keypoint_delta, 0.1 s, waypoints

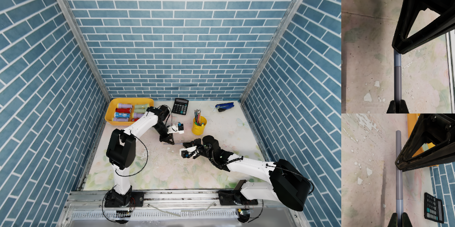R 88 753 385, -72 45 53, -1 -77 64, 6. L 15 750 395, 52 80 -29, -1 -33 -94, 6. Camera 883, 0 77 64, 100 0 0

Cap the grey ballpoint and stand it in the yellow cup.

R499500497504497509505506501 L498500499499492475499509524
